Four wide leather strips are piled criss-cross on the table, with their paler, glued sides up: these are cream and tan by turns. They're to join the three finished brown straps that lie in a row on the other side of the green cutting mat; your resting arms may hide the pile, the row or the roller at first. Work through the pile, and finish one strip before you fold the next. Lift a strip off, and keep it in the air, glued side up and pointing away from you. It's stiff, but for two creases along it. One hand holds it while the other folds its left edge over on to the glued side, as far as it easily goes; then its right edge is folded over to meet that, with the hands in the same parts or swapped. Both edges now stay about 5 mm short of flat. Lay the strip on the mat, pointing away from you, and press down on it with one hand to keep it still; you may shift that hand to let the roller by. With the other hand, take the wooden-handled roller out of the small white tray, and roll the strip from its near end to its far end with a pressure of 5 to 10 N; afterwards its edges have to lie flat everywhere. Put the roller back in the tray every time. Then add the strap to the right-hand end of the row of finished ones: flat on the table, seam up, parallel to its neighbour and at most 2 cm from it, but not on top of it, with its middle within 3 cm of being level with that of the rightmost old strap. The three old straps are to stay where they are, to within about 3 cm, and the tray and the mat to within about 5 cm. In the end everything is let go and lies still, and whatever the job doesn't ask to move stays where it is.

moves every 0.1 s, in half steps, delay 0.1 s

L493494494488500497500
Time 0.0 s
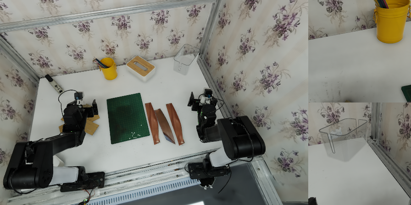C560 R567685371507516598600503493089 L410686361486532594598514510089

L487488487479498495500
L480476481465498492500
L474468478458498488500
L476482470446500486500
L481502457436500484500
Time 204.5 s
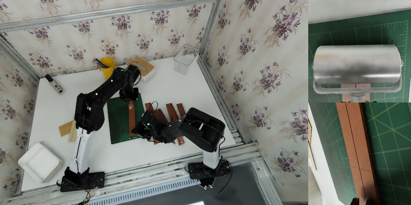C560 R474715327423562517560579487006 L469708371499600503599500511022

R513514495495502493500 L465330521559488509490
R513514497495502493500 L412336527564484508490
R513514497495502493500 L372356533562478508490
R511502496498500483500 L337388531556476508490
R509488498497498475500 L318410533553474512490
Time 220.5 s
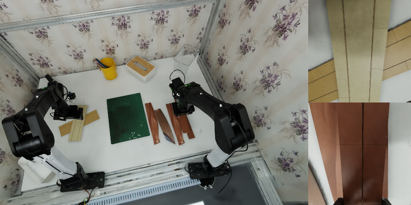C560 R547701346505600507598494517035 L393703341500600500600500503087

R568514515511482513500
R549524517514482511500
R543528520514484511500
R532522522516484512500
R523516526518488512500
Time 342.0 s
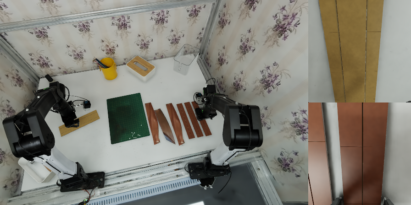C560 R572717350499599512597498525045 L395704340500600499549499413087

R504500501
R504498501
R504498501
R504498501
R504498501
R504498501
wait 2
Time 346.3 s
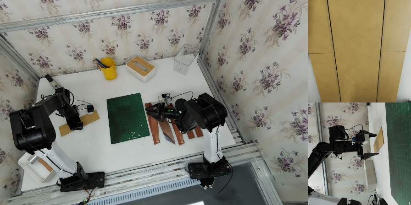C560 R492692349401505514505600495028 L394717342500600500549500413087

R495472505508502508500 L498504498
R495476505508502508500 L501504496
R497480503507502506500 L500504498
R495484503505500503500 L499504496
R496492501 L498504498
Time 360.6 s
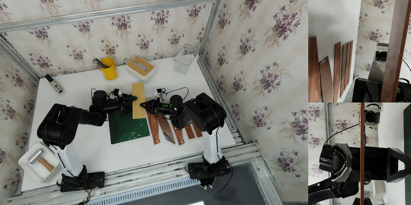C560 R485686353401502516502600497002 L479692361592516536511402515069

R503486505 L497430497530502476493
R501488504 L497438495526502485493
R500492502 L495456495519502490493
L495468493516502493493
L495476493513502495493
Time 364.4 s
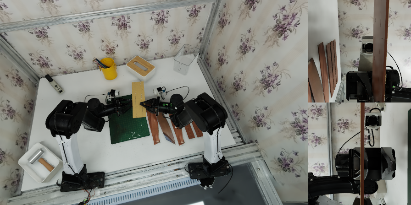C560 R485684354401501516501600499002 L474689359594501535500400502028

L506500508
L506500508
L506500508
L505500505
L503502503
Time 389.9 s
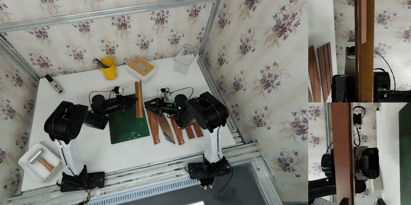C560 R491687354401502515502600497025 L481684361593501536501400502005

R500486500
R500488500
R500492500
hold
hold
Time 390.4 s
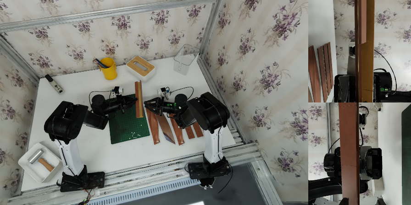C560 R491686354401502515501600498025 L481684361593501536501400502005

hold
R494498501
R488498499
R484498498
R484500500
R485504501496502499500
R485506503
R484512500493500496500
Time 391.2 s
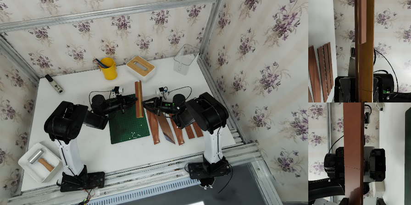C560 R488685354401501516501600499025 L481684361593501536501400502005

R484518498489500495500
R486524497487500493500
R488528497483500492500
R490530498484500490500
R492532498482500490500
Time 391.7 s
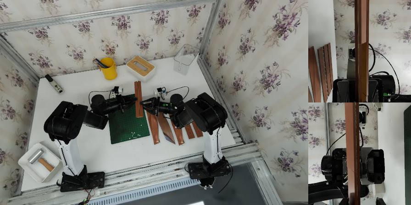C560 R485686354401503516503600496025 L480684361593501537501400502005

R495532497484500490500
R497530497485500493500
R498530498485500493500
R499528496487500493500
R499528496487500493500
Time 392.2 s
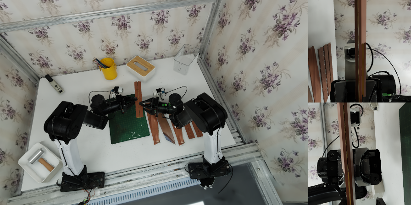C560 R485687354401506516505600493025 L480684361593502537501400502005

R499524496489500493500
R500514498494498499500
R500502498500498502500
R504494499505498505500
R506486499511498507500
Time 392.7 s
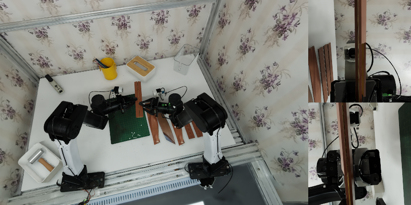C560 R484687354401505516504600494025 L480684361593502537501400502005

R508484500511498507500
R511488498507498506500
R511494498505498503500
R511498498
R511500498
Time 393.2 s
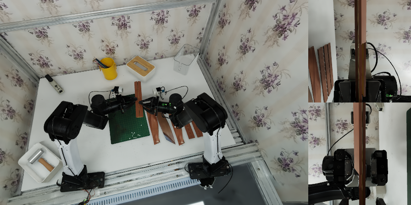C560 R485684354401502516502600498025 L480684361593501537501400502005

R509502498
R509502498
R509502498
R507504497
R505506497
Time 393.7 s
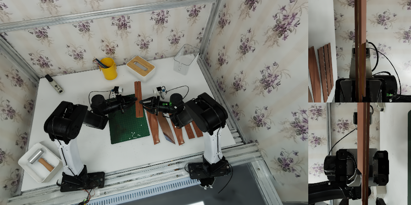C560 R485684354401501516501600499025 L480684361593501537501400502005

R503506497
R502506498
R500506500
R500506500
R500506500
R500506500
R500504500
R500504500
R500504500
R500504500
hold
R500504500
hold
R500504500
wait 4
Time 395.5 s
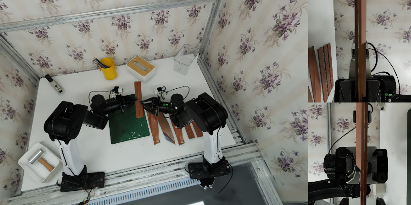C560 R486684354401501515501600499025 L480684361593501537501400502005

hold
R500500500498500500474
R500500500498500500474
R500500500498500500491
hold
hold
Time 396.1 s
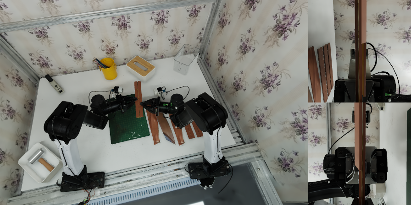C560 R486684354401501515501600499004 L480684361593501537501400502005

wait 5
L500502500500500500540
L500502500500500500540
L500502500500500500540
R500494500 L500502500500500500519
R500492500 L500500500500500500512
R500492500
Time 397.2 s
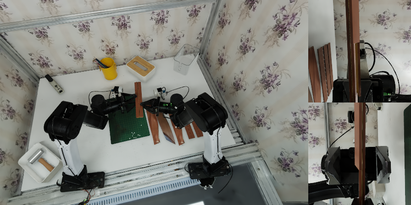C560 R486685354401503515502600497004 L480684361593501537501400502061

R500492500
R500492500
R500492500
R500492500 L500502500499500506500
R500494500 L500502502498502510500
R498496500 L502500500494504527500
L500492500491506541500
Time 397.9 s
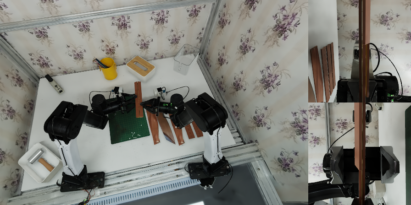C560 R486685354401502515502600498004 L480686362593507536505400505061

R495500497 L499488496490508553500
R493504494 L496506489486510560500
R490506492 L491540477476508569500
R488510491 L485562466467508573500
R482514488 L479564456467508575500
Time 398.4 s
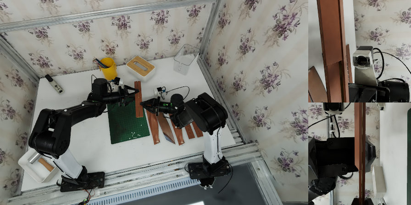C560 R485684353401501515501600499004 L481680365588536532536407505061

R480520487 L476550454471508573500
R482524488 L472542453473510574500
R482530490 L470540452473510574500
R482534490495504497496 L467544456473510574500
R482534490495504497496 L463556453471508575500
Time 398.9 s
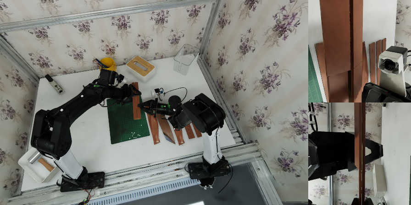C560 R482685351401500514500600501004 L481681363568569524570429509061

R484532490 L460560452468506577500
R485528493 L460552452468506577500
R487528495 L461540456470506577500
R487526495 L458534458472506578500
R491526496 L458530458473506576500
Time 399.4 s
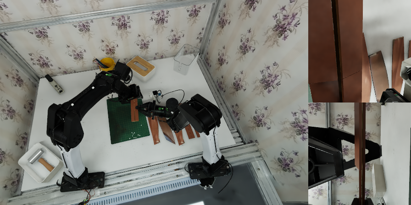C560 R480686349401500515500600501004 L480686362535593514592464512061

R491526496 L460526458471506573500
R493526496 L462520461474506562500
R493528494495500497496 L462516459476504550500
R494528492495498497496 L464510459480502534500
R494526492495498497496 L469506462485500523500
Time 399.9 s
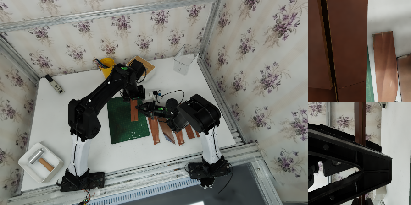C560 R479687349401499516499600501004 L479689361507600505599493509061

R495520495495500497496 L474504468486500517500
R498510498 L477504472489498514500
R500504502 L481504475489498512500
R502504502 L484506478492498510500
R502504502 L487504485494498507500
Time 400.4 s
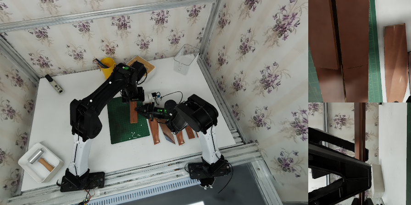C560 R478689348401501515500600499004 L477689358502600502600498510061

R502504502 L492504490495500505500
R502504502 L495504495
L497504497
hold
L502498502
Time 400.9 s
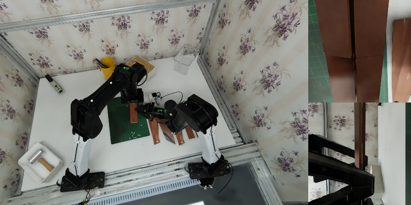C560 R479689348401501516501600499004 L476690356499600499600501510061

L502498502
L502498502
hold
L502498502
L502498502
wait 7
L502498502502500498495
L502498502502500498495
L500498500500500500492
L498498498500500500492
L498498498500500500492
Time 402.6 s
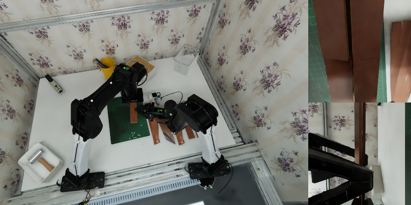C560 R479689348401501516501600499004 L476690357499600500600501510051

L498498498500500500492
L498498498500500500492
L498498498500500500492
L498498498500500500492
L501498496498500500492
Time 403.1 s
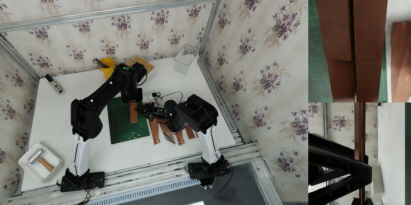C560 R479689348401501516501600498004 L475690357498600500599502510037

L503498497498500498492
L503498497500500498492
L502498498500500498495
L502498498500500498495
L502496498500500500506
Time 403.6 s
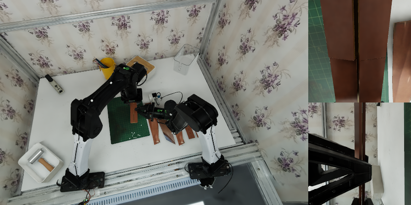C560 R479690348401501516501600498004 L475690357498600500599502510035

L502496498
L502496498
L502496498
L502496498
L502496498
L500496498
L502496498
L502496498
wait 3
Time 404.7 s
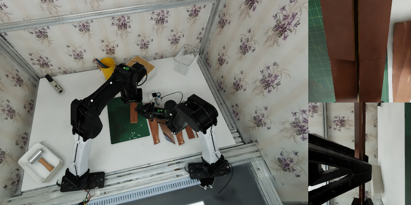C560 R479689348401501516501600499004 L475690357498600500599502510035

R500500500500500500526
R500500500500500500526
R500500500500500500519
L495502505
L490504506
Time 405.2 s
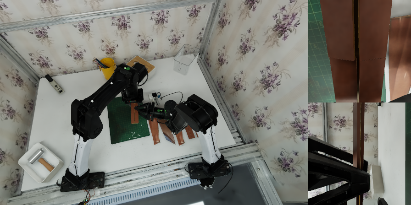C560 R479689348401501516501600499029 L477689356500600499600500509035

L490504506
R516500502 L493504505
R532500503 L495502505
R555504510499498496500 L495504503
R575504515500496492500 L495504503
R555506529503490478494 L495502503
R527510535504482466494 L495502503
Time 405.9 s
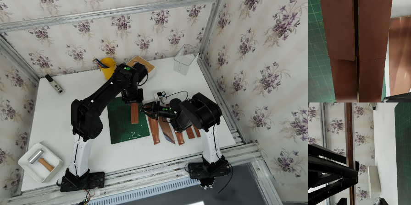C560 R489692353402506517505600496027 L477689356499600500600501509035

R501520539503476458490 L493516496
R495536540499474451493 L490528490
R501558533490474444491 L486548480
R509568531486476442494 L486556478
R513568525487476440493 L486566480507500495500
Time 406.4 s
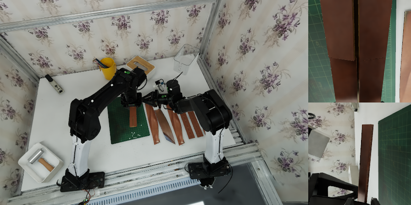C560 R486691367405529506530595505013 L473697351496600496599504509035

R516580522483476439495 L487572485510500494500
R520588513481480440500 L497566497510500492500
R526584504480482444500 L505558507510500492500
R528566486483488459500 L513542517512500492500
R526546477486492472500 L513534517510500492500
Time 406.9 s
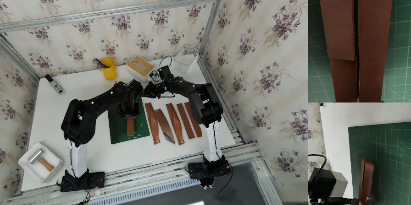C560 R485699376417555496555583508006 L470711347497600497599503510035

R522532474487494483500 L510530512507500495500
R514520483492496490500 L508532508
R508512490495498495500 L507524506
R506510493495498495500 L503520503
R505508495 L502516500
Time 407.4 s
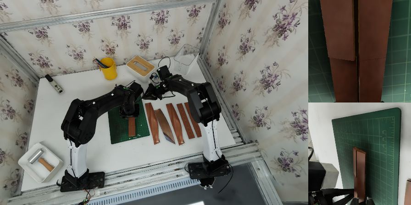C560 R487702373421560491560580506006 L471714349500600501600500510035

R503506497 L500516498
R502504498 L499516496
L499516494
L499516494
L499516494
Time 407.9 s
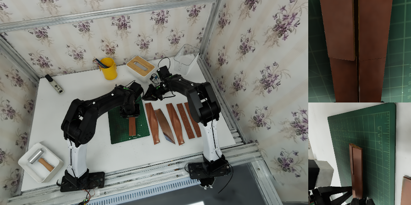C560 R488703372422561490561579505006 L471714349500600502600500510035

L499514496
L499510496
L500504498
hold
hold
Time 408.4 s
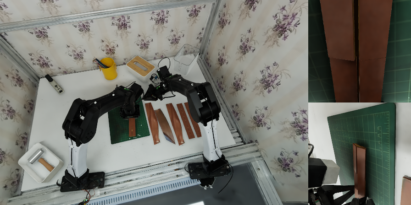C560 R488703372422561490561579505006 L470716348499600500600501510035

hold
L500500500500500500523
L500500500500500500523
L500500500500500500514
hold
hold
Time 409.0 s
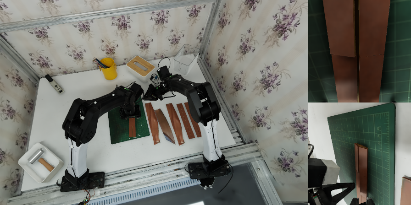C560 R488703372422561490561579505006 L470716348499600500600501510057

hold
L500482500502500498500
L500466502506500499500
L500432502514500501500
L499400504520500500500
R485502501 L470374506529496500500
R471506500 L441364509533490501500
R447510498 L396394507530484503500
R430516492 L362430504523478507500
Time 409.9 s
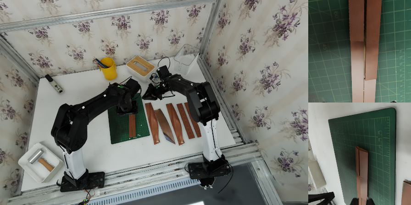C560 R486703374421561491561579505006 L465698349499599515599499513057

R412518489 L343458504519476508500
R410518490 L350464509521480507500
R427522498502504500500 L361460508523482505500
R444528502 L365454507528484504500
R469532503 L366454495527484506500
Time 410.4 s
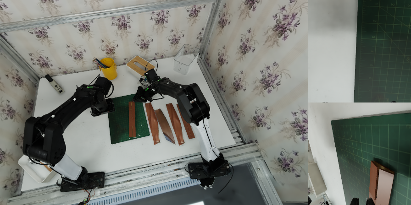C560 R471708372421561489560579506006 L432694347491598520595502533057

R481534504 L367458482527484508500
R489520504 L370460469526484510500
R490510498 L374462459526482510500
R493504496 L376464450524482510500
R493504494 L379466444524482512500
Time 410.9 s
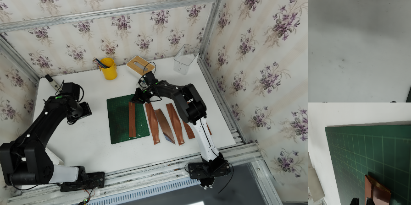C560 R469712373421560492560580505006 L404690338482594528587502550057

R494506492 L387472436522482511500
R494506490 L397478428522484511500
R496506491 L410482418520484511500
R498506491 L417486412518484510500
R501506494 L427490406518484510500
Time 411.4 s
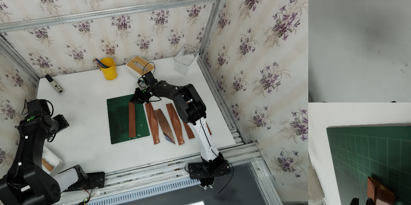C560 R468712373421560492560580506006 L381689317470591529574503568057

R503506497 L434494401516484510500
R503504497 L449500396516484512494
L458502394514486511494
L474506406512490511491
L483506418510492510494
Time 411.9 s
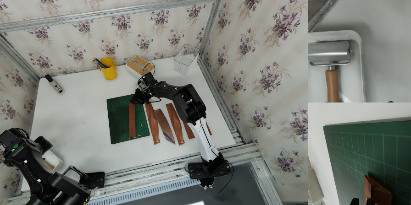C560 R469713372421561491561579505006 L369692290460589524554502584050

L494504445508500510494
L496500462508504508500
L499494487508508508500
L499492504508512508500
L501490515506512508500
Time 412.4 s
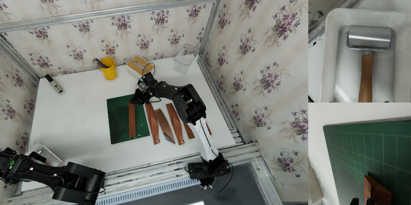C560 R469713372421561491561579505006 L368694279458588522549502587044

L499490514507510506500
L499490514507508506500
L499488512507506506500
L500490510507506506500
L498492508505502505500
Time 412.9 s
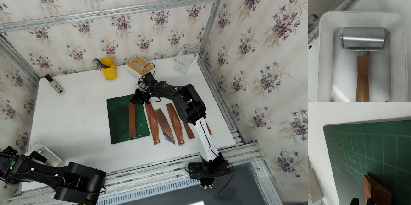C560 R469713372421561491561579505006 L369693281457587526553501585044

L497498503
hold
L496498499
L496498501
L496498499
